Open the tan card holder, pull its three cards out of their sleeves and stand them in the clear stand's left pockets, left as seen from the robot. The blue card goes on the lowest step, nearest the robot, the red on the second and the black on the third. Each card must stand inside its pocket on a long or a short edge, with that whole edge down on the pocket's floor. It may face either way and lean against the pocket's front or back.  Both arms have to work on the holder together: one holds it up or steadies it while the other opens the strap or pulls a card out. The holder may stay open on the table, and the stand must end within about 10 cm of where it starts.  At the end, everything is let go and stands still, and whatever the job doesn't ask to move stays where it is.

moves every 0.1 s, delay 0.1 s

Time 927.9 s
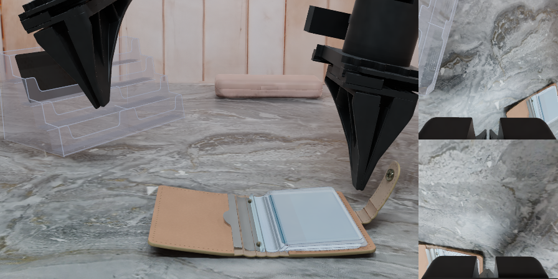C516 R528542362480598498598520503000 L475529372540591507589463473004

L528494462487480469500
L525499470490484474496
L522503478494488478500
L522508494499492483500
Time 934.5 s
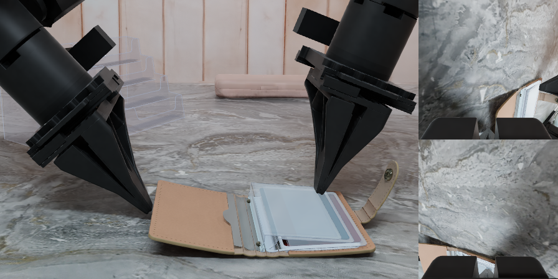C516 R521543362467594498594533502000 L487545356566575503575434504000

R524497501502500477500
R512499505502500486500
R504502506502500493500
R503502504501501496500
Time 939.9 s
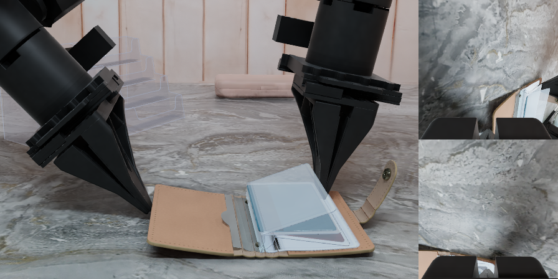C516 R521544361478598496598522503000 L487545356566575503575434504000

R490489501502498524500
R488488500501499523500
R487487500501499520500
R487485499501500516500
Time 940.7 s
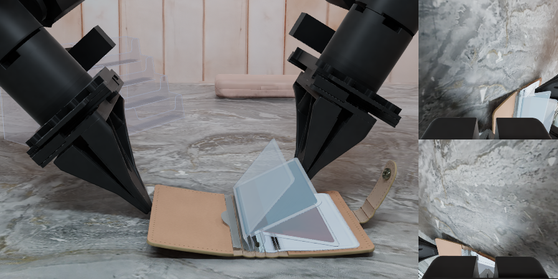C516 R514543361450586496586550501000 L487545356566575503575434504000

R479480500501502501500
R476481502502502498500
R476483505503503495500
R476490504503503490500 L500498501500501499500
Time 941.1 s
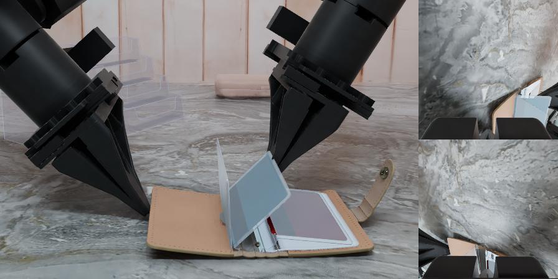C516 R508540360450586495587550501000 L486545355566575502575434505000

R477497502503503487500 L500495501501502498500
R479507502502503484500 L494490500501502496500
R477512501501502484500 L489485500501503493500
R477516500501501486500 L488475498502502489514
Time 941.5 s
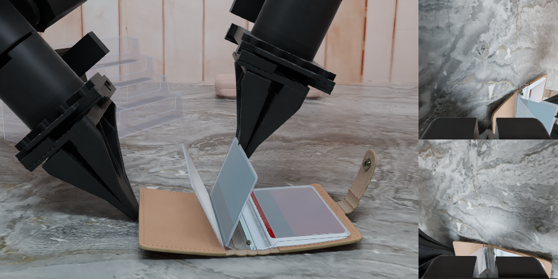C516 R502538361461592498592539502000 L484546354565576501576435505000

R481520500501501487500 L492466496502502485506
R487522500501501490500 L500459495503503482508
R490523500500500492500 L506455496504503479500
R497523498500500493500 L508466500504502483508
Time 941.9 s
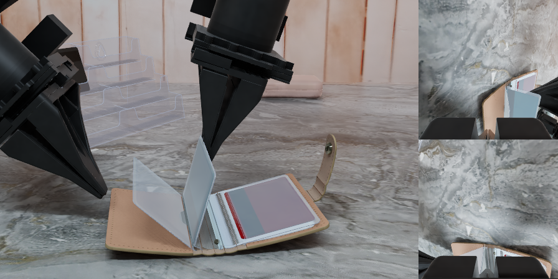C516 R496538361470595498595531503000 L479538353572569502569428505004

R501524496499500492500 L506481503502500488500
R509516496499500488514 L513487506502499487500
R516507497499500483508 L519486507503499483500
R520506497500499483508 L518492503501500485508
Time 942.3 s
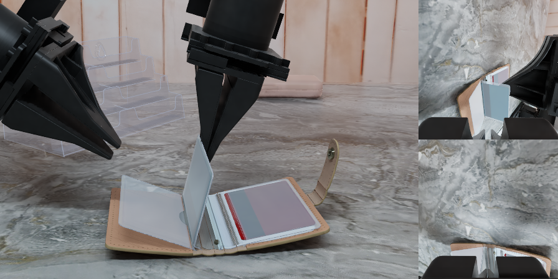C516 R497538360474596497596526503006 L482531353581559503558419502008

R520505497501499488500 L516499500499500488508
R536503493501499487506 L511503499498501492505
R548500489501499485500 L507504498498500495500
R546499488500498486500 L504501501
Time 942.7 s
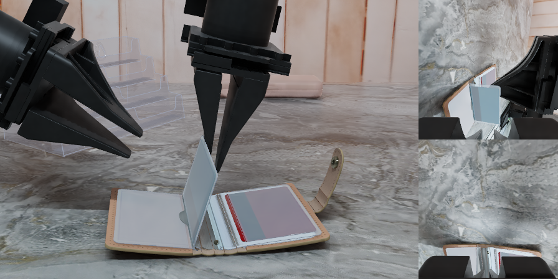C516 R500539360482598499598518504007 L485531353587549503549413503014

R549494487499498488500 L503501501
R546488493501498491500 L503502501
R543486495502498493500 L502503500
R540488496503498494500 L501504499
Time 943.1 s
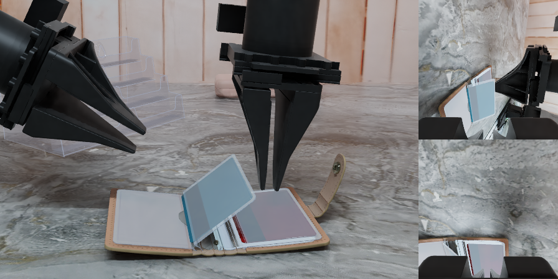C516 R511540357491600497600509504008 L486530353588547504547412503013

R535493496502498495500 L501503499
R532495496502499495500 L500502499
R526495498502499496500
R520496500502499497500
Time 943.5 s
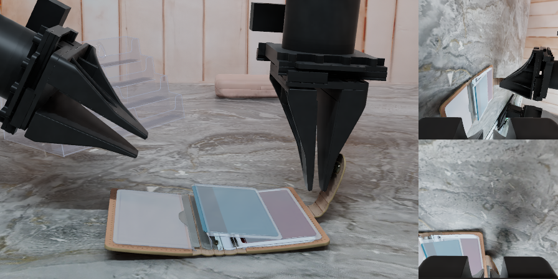C516 R519540355495600497600505504008 L486531353588547503547412504013

R516497501502499498500
R516499501
R515498501
R514498499
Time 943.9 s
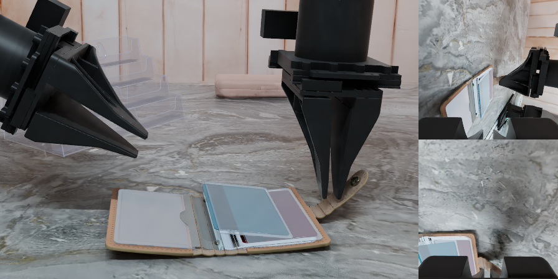C516 R522542355496600497600504504008 L486531353588547503547412504013

R512498499502500498500
R511497499
R511495499
R510493500
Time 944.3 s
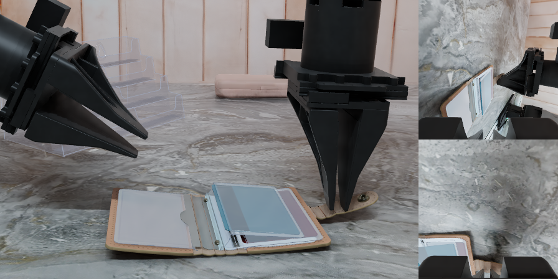C516 R523544354496600497600504504008 L486531353588547503547412504013

R510492500
R509492500
R509492500
R508493500
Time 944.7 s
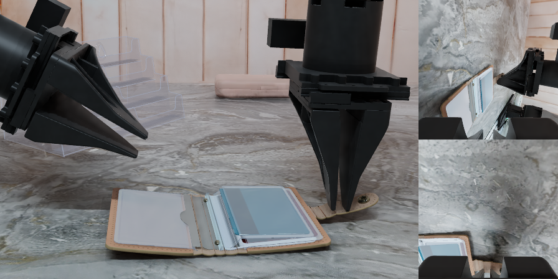C516 R523543355496600499600504504008 L486531353588547503547412504013

R507496498
R505498497
R503500497
R501500498
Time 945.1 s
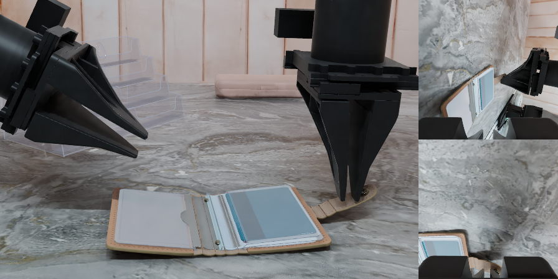C516 R525542355497600500600503504008 L486531353588547503547412504013

hold
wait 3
R497498500499500500500
R494496499
R488496500499497500505
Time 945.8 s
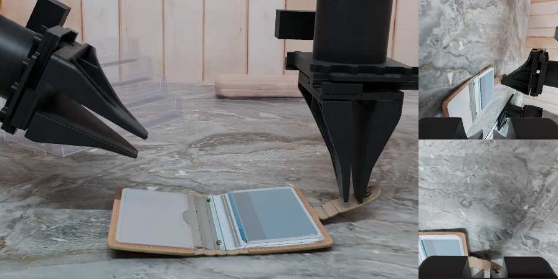C516 R525542354498600499600502504008 L486531353588547503547412504013

R484496504500496501505
R481497506501495501500
R482500506500495501500
R486502504499496500500
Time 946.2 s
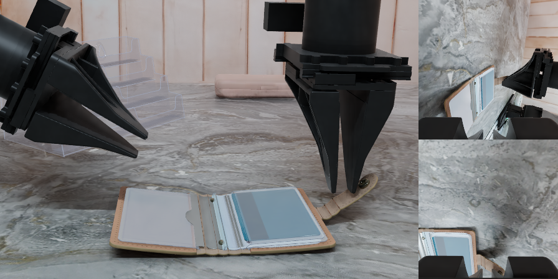C516 R523540354498600499600503507012 L486531353588547503547412504013

R487504504499496500500
R487505504500496500500
R486506504500496501500
R488506504500497501500
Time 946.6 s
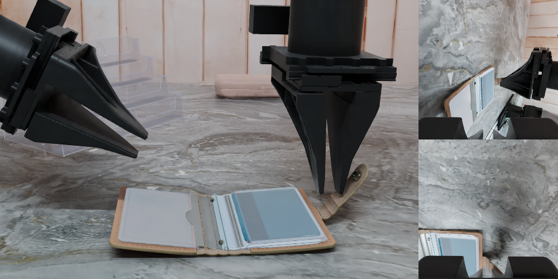C516 R521540355498600498600502510012 L486531353588547503547412504013

R490505505
R490503506
R490503506
R490503506
R490503506
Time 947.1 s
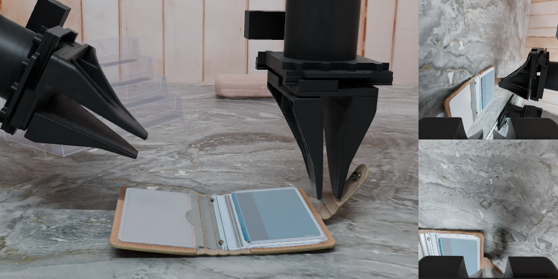C516 R520541354499600497599502511012 L486531353588547503547412504013

R491502505
R494501503
R497500501
hold
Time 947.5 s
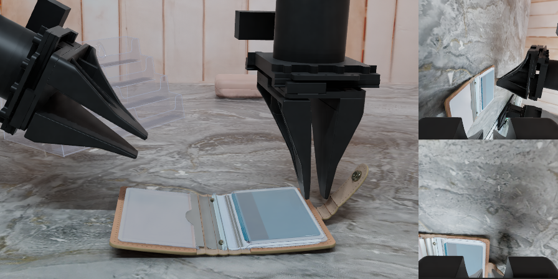C516 R518542356498600499599502512012 L486531353588547503547412504013

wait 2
R501501500
R501502500
R500504500
R500505501
R501507500
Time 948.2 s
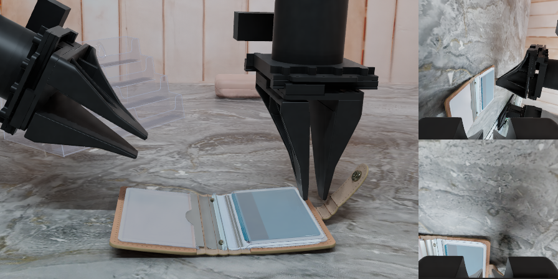C516 R518542356498600499599502512012 L486531353588547503547412504013

R501508499
R502508498
R504508496
R505507494
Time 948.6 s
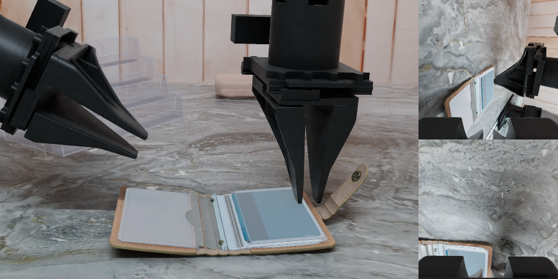C516 R517544358497600500599503512012 L486531353588547503547412504013

R505506493
R505505493
R505505493
R505505493
R505505493
R505505493
R505505493
R504505492498503494500 L501500501
R503504492499505490500 L502501502501499500500
R498504491498504491500 L502502502
R494503492497504494500 L503502503
